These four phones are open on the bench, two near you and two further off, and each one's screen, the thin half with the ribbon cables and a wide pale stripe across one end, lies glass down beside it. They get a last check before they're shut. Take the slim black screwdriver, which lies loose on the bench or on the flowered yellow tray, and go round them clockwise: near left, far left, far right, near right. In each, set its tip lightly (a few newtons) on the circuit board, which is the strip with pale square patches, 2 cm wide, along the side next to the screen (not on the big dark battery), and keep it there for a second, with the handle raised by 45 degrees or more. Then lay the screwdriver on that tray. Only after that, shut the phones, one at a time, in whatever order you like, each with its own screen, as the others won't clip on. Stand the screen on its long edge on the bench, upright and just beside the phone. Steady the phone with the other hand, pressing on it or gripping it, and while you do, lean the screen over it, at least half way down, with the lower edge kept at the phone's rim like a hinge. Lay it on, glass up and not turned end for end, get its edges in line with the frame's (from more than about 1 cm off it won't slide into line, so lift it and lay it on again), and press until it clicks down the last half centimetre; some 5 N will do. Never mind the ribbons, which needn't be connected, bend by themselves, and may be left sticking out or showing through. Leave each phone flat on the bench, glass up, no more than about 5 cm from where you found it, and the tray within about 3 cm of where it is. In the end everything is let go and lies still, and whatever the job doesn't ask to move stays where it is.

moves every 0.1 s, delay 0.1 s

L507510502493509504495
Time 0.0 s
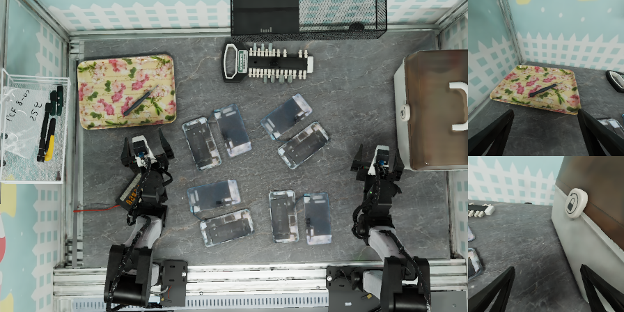C585 R612842292527534590596481479093 L442837297479529594598501521093

L514519504487517508495
L515527509478527513478
L513528515474534517481
L507520526474540518471
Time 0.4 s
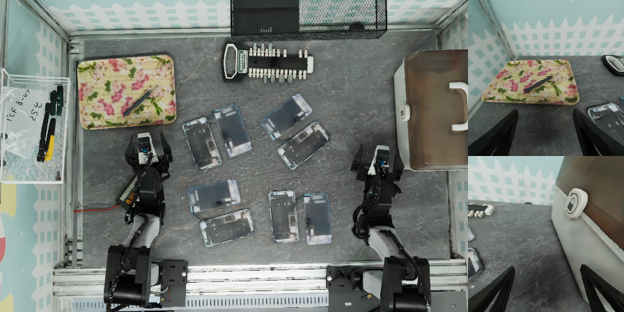C585 R612842292527534590596481479093 L444842298490540591599510506075

L505517531475544518481
L505514534478547515475
L508513533481550512484
L506514532484548507491
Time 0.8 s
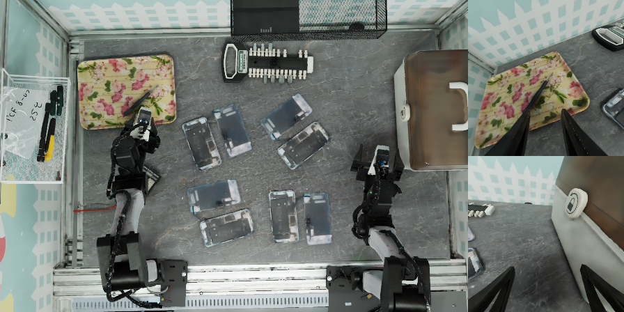C585 R612842292527534590596481479093 L441842313513557581591525468041

L502514531486546503500
L498513529490536500500
L495512528493528499500
L500518513493519497500
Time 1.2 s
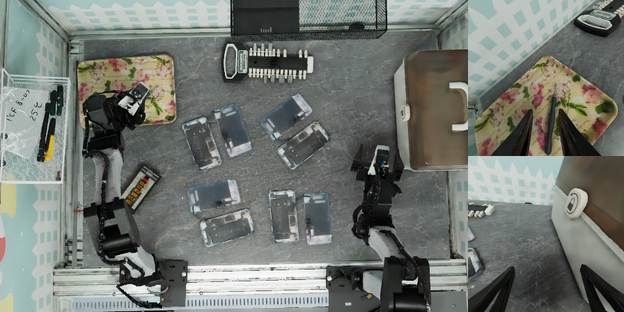C585 R612842292527534590596481479093 L437844329536566566571526435037

L503523503493512496500
L506524492493507496500
L505522490494505496500
L503512494496503497500
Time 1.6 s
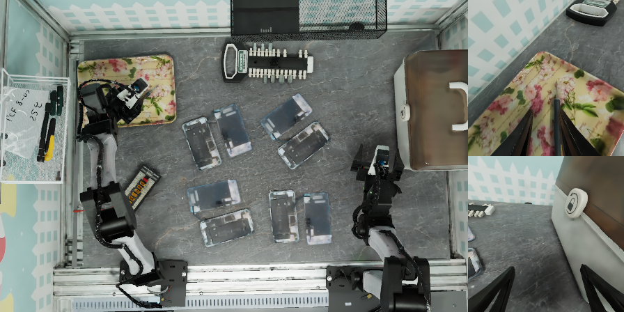C585 R612842292527534590596481479093 L436850332543570558564521426037

L503507495498503497500
L502505496498502497500
L502504497499502497500
L502504497498502497500
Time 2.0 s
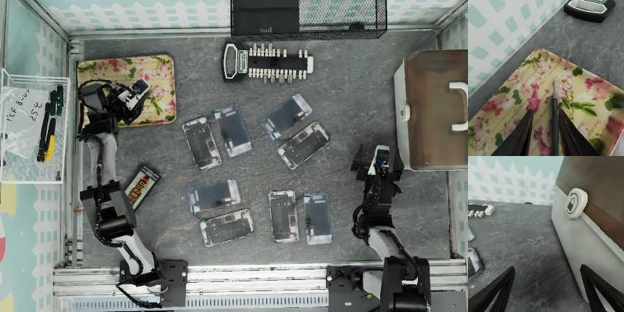C585 R612842292527534590596481479093 L437852331544571556564520425037

L502504497498502497500
L501504498499502497500
hold
L499498501
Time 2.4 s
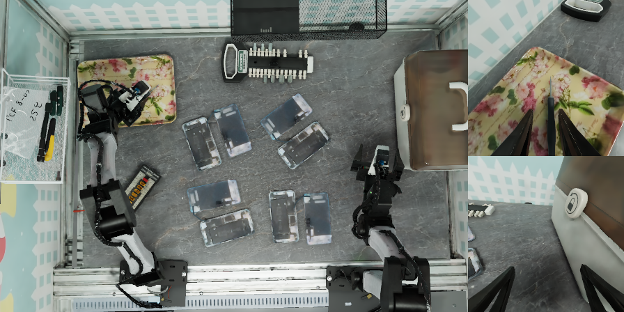C585 R612842292527534590596481479093 L437854330546571554563517424037

L500496502
L500496502
L500498501
hold
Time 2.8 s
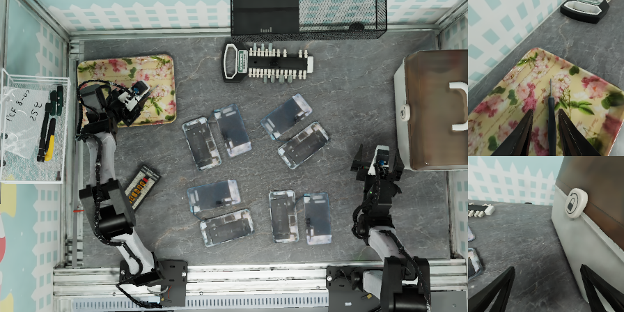C585 R612842292527534590596481479093 L437853330547570554563517424037

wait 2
L500502500499499500500
L500505499
L500506499
L500509499498500500500
L501512498497500500500
L501513498497499500500
L501513498497499500500
L500512498497499500500
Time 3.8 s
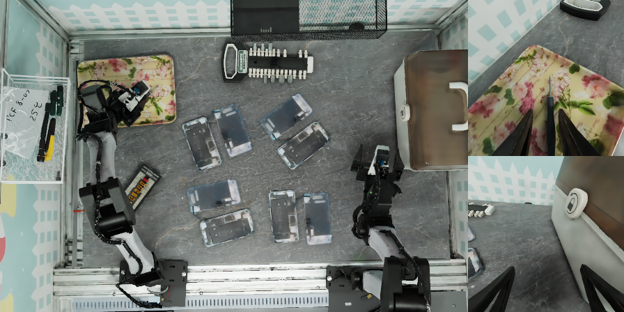C585 R612842292527534590596481479093 L437855330547571553563515424037

L500513498497500500500
L501514498497500500500
L501513498497499500500
L501511498
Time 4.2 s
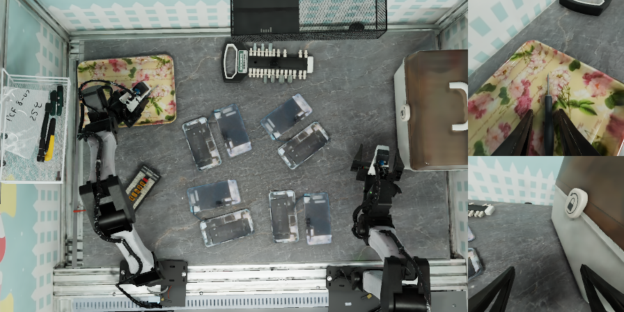C585 R612842292527534590596481479093 L438858330548571551563513423037

L501511498497499500500
L501513497497500500500
L501514497497500500500
L501516496496499500500
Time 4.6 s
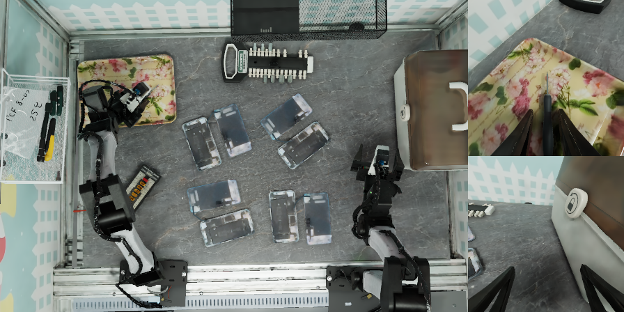C585 R612842292527534590596481479093 L438859329548572551563512423037

L501519495495499500500
L500500500500500500500
hold
hold
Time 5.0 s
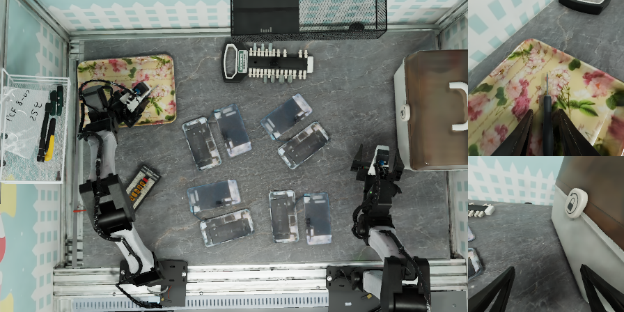C585 R612842292527534590596481479093 L438859330549571551562512423037

hold
L500501500500500500463
L500502500500500500463
L500502500500500500485
L500502500500500500489
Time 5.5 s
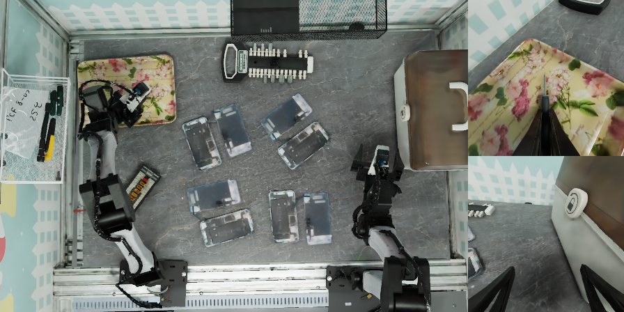C585 R612842292527534590596481479093 L438859330549571551562512423011

L500502500500500500490
L500502500500500500489
L500502500
hold
hold
hold
hold
hold
hold
hold
hold
hold
L500502499
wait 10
L499491501502499501490
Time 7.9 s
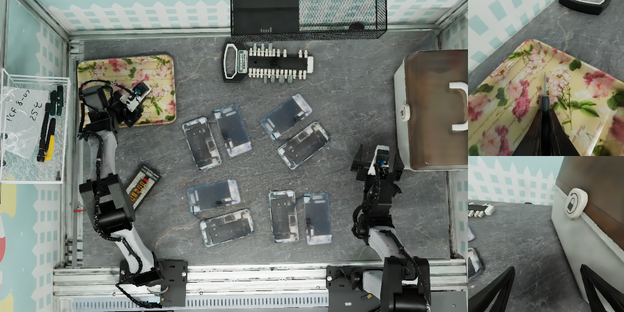C585 R612842292527534590596481479093 L438859330549571551562513423011

L498480504504499502490
L505466500506498502490
L512452496508496503490
L528446482506497503490
L540440475506499504490
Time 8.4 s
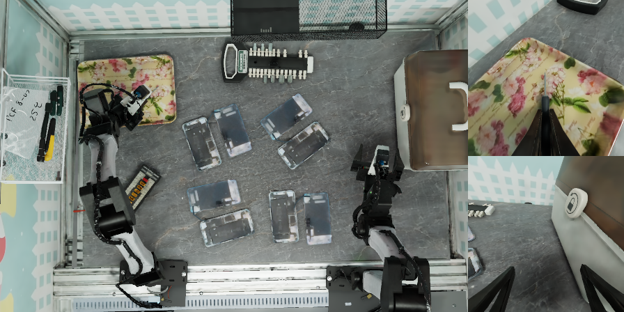C585 R612842292527534590596481479093 L439858326548571551564512424011

L548447462503506509490
L548459451499511513490
L544470441495516519490
L542477433492520523490
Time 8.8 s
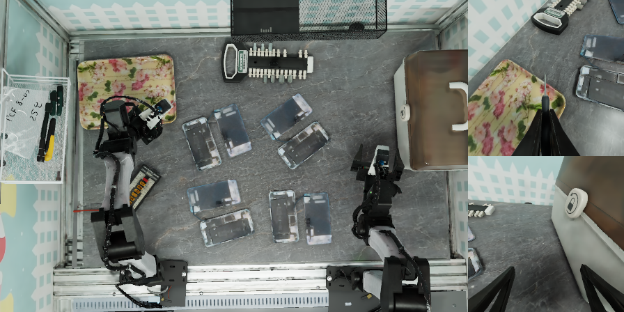C585 R612842292527534590596481479093 L453847315547574549558516420011

L541479429492523526490
L539480427493525528490
L537481426495526530490
L535482427496526531490
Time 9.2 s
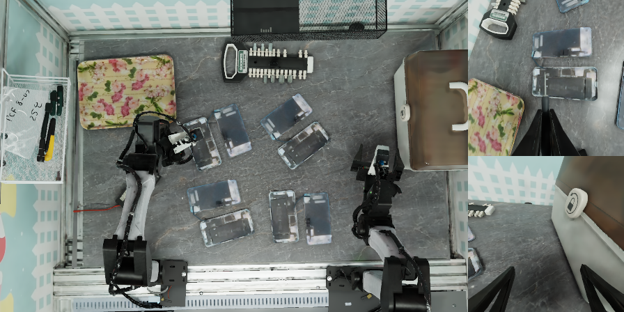C585 R612842292527534590596481479093 L472842292538588529528519406011

L534482427498527532490
L532482428500527533490
L531482429503528532490
L531480431506529531490
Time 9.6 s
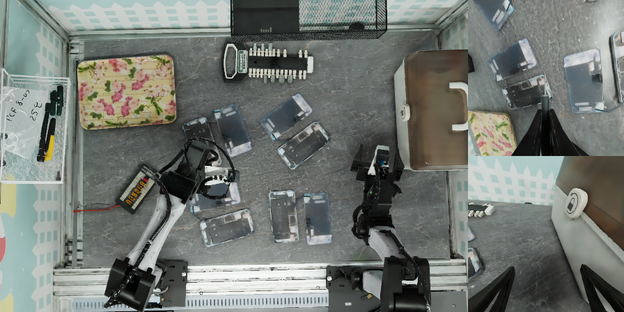C585 R612842292527534590596481479093 L489839269519597517488519403011

L529482440507527526490
L528482450507524521490
L514492468504515516490
L502505480501508514490
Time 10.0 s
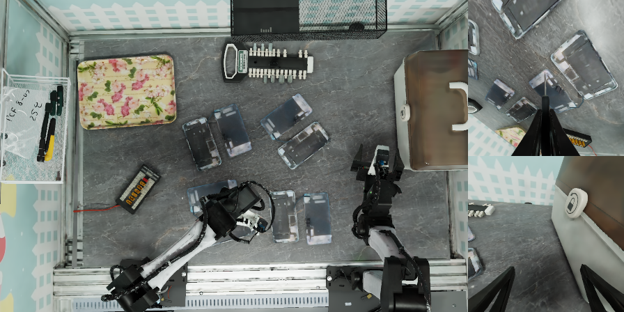C585 R612842292527534590596481479093 L504838247502599516449515415011

L489511490499501513490
L486510493499499511490
L487503495500499507490
L489497496501499505490
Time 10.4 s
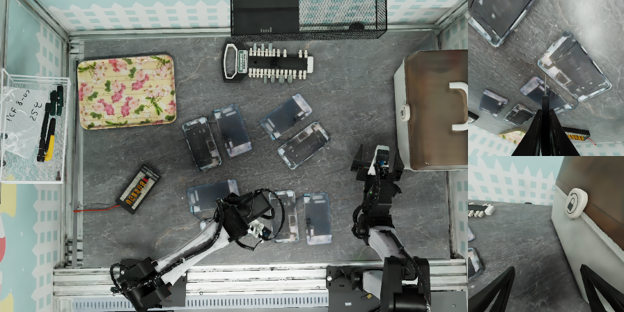C585 R612842292527534590596481479093 L503844244492599513444506417011

L492493498502499503490
L493492498502499502490
L494492498502499502490
L494492498502499502490
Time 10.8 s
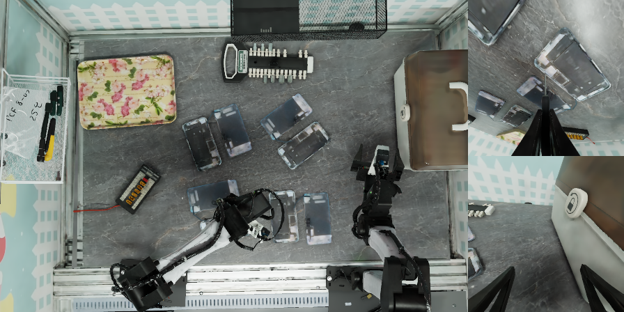C585 R612842292527534590596481479093 L502845243490599513444505417011

L495492498
L497492499
L499493500
L500494501
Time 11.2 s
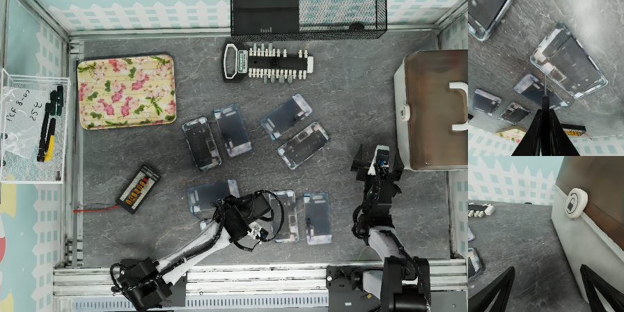C585 R612842292527534590596481479093 L501844243488598513445504417011

L501496501
L502498501
L502499501
L502499501
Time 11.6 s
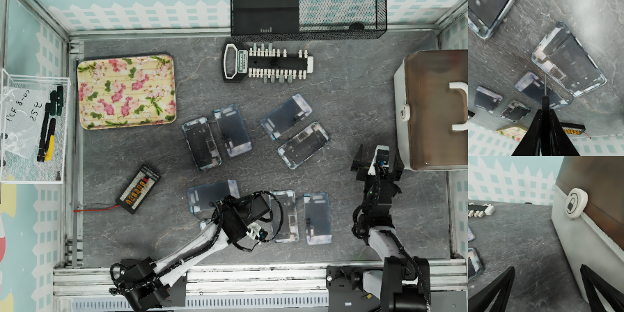C585 R612842292527534590596481479093 L501843243488598514445505417011

L502499501
L502499501
L502499501
L502499501
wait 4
L500504500499500501490
L499507499498500502490
L499507499498500503490
L498510499498500504490
L498513499497500505490
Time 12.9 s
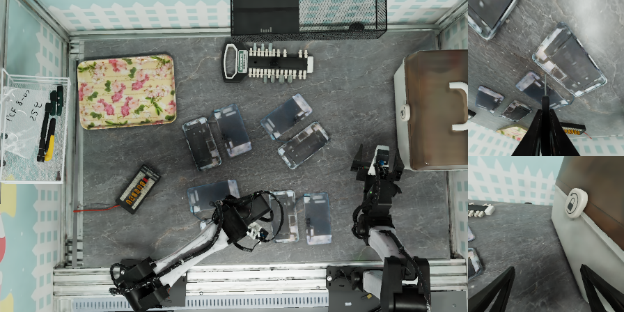C585 R612842292527534590596481479093 L501843243488598514445506417011

L497513498497500505490
L497514498496500505490
L497514498496500505490
L497512498497500505490
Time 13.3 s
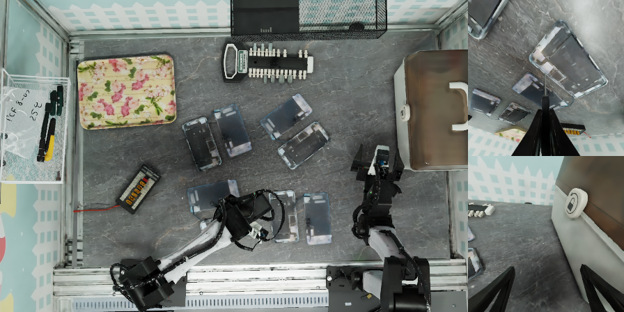C585 R612842292527534590596481479093 L501845243485598512445502417011

L497512498497500505490
L497510499497500504490
L497511498497500504490
L497511498497500504490
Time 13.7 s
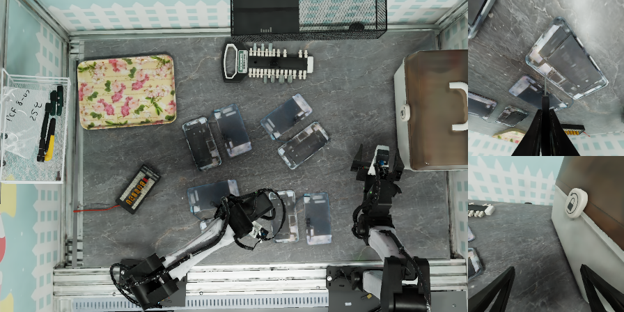C585 R612842292527534590596481479093 L500847243483598511445499417011

L497512498497500505490
L496512498497500505490
L496513498497500505490
L496515497497500505490
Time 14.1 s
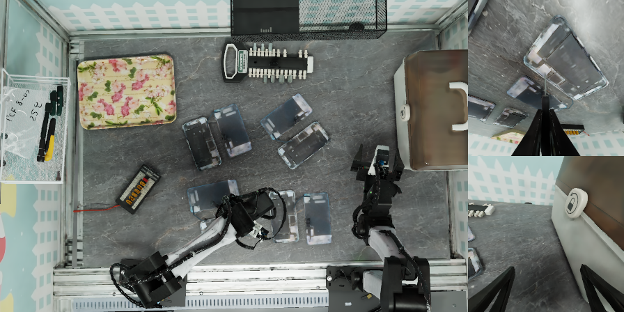C585 R612842292527534590596481479093 L500848242481598510445498417011

L500500500500500500490
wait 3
L499501499
L498501499
L498503499
L497504498499500501490
L497505498
L496507498
L497505498
L497504498
L497503498
L497501499500500500490
L494493497
L492484495501500499490
L495468501503504497490
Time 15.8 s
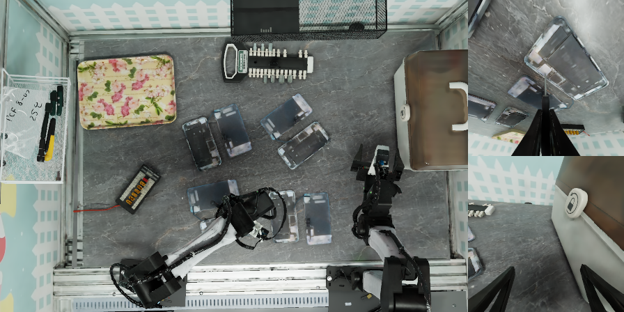C585 R612842292527534590596481479093 L500847243482598510445499417011

L499456507504507497490
L496461532505507497490
L488473554506506499490
L473488571505503502490
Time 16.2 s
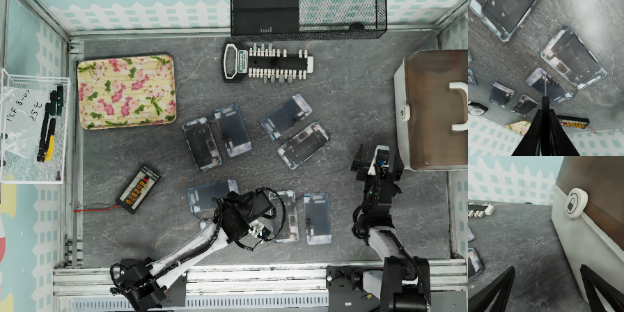C585 R612842292527534590596481479093 L502834248491598517442509419011

L469495577505503504490
L472500579504504504490
L474500580504504504490
L477502574504503503490
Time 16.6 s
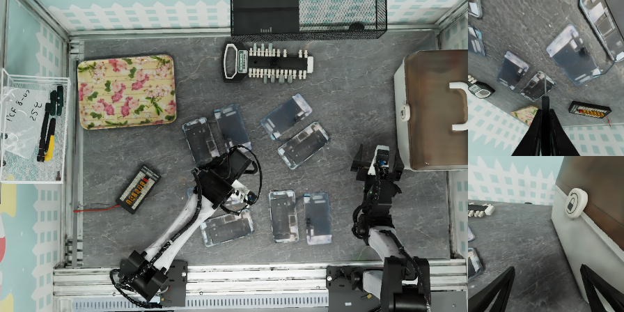C585 R612842292527534590596481479093 L492830272489597522445512417011

L478505567503501502490
L483517543499501503490
L487526525495501504490
L492531507493502505490
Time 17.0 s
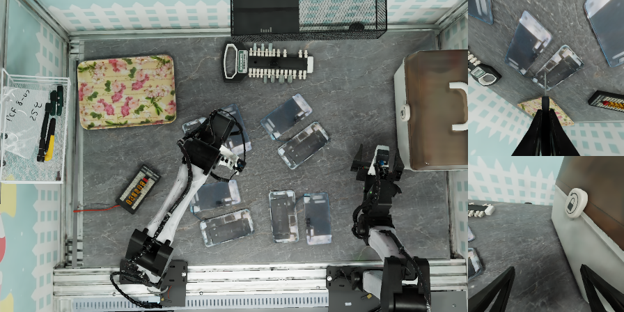C585 R612842292527534590596481479093 L486831291488596524446514417011

L495530501492502505490
L495521501495501503490
L496516501496500502490
L496512501497500502490
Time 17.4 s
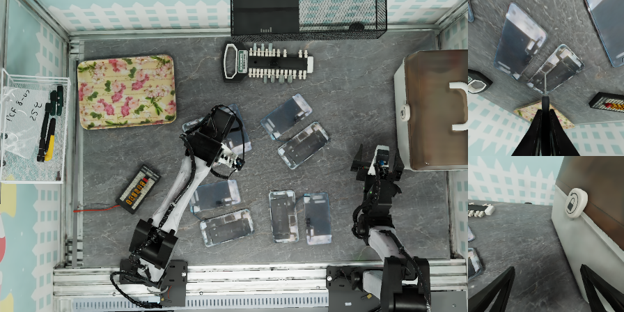C585 R612842292527534590596481479093 L485836292485597520445508417011

L496512501497500502490
L496512501
L496512501
L496510501
L497506501
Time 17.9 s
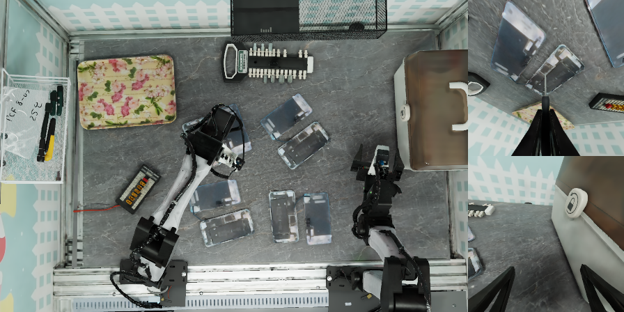C585 R612842292527534590596481479093 L485838292484597518445506417011

L498503500
L499502500
hold
hold
L499501499
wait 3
L500503500
L500506499499500501490
L500507499
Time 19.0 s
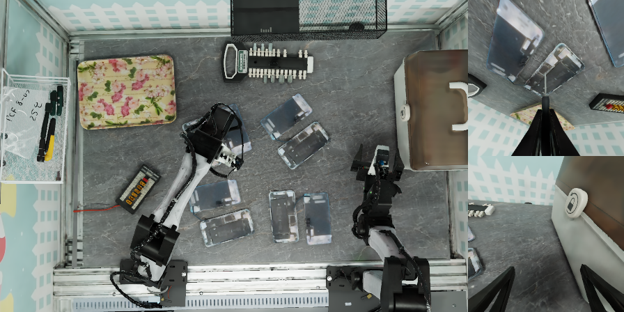C585 R612842292527534590596481479093 L484839292483597517445505417011

L500507500498500501490
L500508500
L500507500498500501490
L500507500
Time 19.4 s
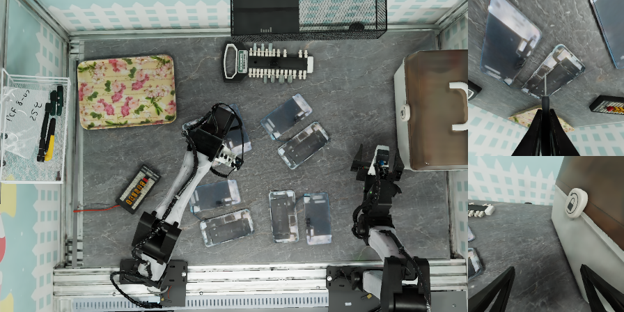C585 R612842292527534590596481479093 L484842292482597515445503417011

L500507500498500501490
L500507499
L500507499497500501490
L500507499
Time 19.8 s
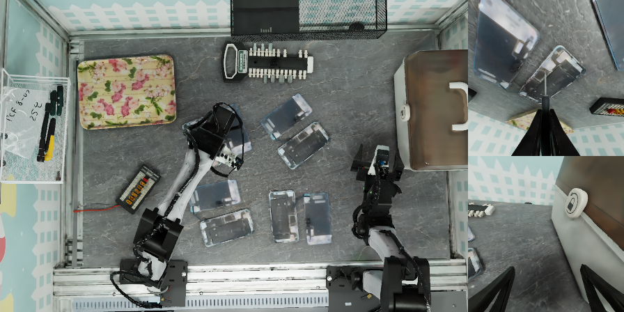C585 R612842292527534590596481479093 L484845292481597513445501417011

L500507499497500501490
L500506499
L500506499497500501490
L501504499
